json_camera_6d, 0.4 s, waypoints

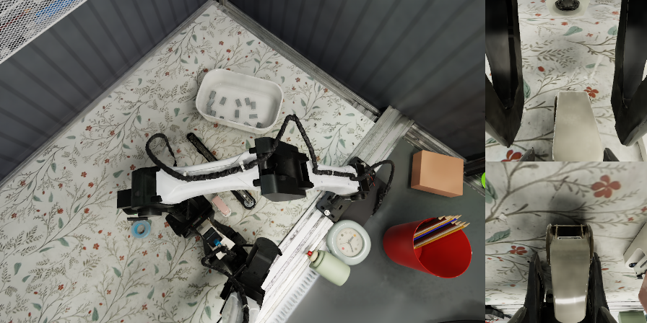R -101 164 679, 31 56 77, 72 -66 19, 43. L -88 190 723, -64 -51 58, 72 -67 20, 48. Camera 760, 0 -27 -96
{"right": {"position": [-0.101, 0.164, 0.679], "rotation": [-0.616, -0.497, 0.611, 0.723, -0.664, 0.189], "gripper": 0.043}, "left": {"position": [-0.088, 0.190, 0.723], "rotation": [-0.281, -0.545, -0.790, 0.718, -0.665, 0.204], "gripper": 0.048}}

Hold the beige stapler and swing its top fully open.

{"right": {"position": [-0.097, 0.167, 0.686], "rotation": [-0.601, -0.456, 0.656, 0.720, -0.665, 0.198], "gripper": 0.044}, "left": {"position": [-0.085, 0.195, 0.733], "rotation": [-0.279, -0.571, -0.772, 0.728, -0.650, 0.217], "gripper": 0.048}}
